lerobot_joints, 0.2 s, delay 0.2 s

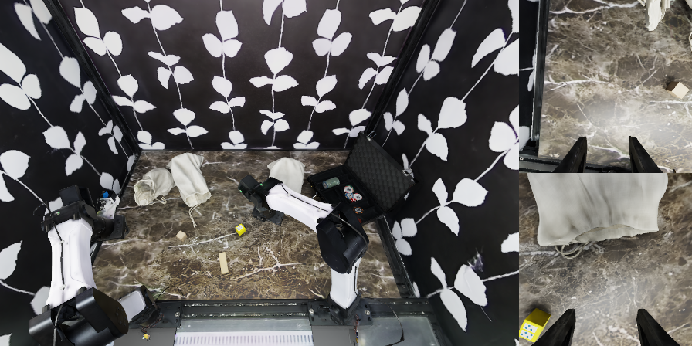R joints 44 108 85 -62 18 63, 305 -95 99, 26 -18 -95, -39 -92 7, 55. L joints 31 65 61 -67 8 22, 212 406 173, 32 4 -95, 14 -99 0, 40. Camera -120 -39 877, 63 -1 -77, -1 -100 1
{"right_j1.pos": 43.6, "right_j2.pos": 107.7, "right_j3.pos": 84.6, "right_j4.pos": -62.1, "right_j5.pos": 18.3, "right_j6.pos": 63.5, "right_grip.pos": 61, "left_j1.pos": 30.6, "left_j2.pos": 65.4, "left_j3.pos": 61.1, "left_j4.pos": -67.2, "left_j5.pos": 7.8, "left_j6.pos": 21.5, "left_grip.pos": 44}

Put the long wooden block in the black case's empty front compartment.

{"right_j1.pos": 52.4, "right_j2.pos": 110.1, "right_j3.pos": 89.9, "right_j4.pos": -66.5, "right_j5.pos": 12.2, "right_j6.pos": 59.7, "right_grip.pos": 61, "left_j1.pos": 30.6, "left_j2.pos": 65.4, "left_j3.pos": 61.1, "left_j4.pos": -67.2, "left_j5.pos": 7.8, "left_j6.pos": 21.5, "left_grip.pos": 45}
